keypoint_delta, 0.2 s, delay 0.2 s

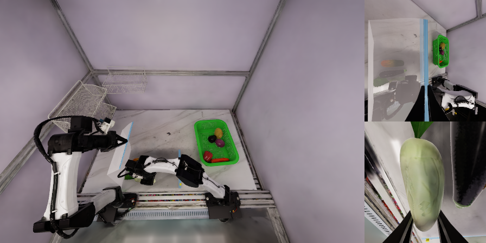R -181 873 227, 1 100 -4, 13 3 99, 40. L -272 561 322, 59 68 43, 75 -67 3, 3. Camera 911, 1 78 63, 100 -2 0

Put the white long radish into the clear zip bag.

R500503503501502498502499513 L501499498497502500503496500
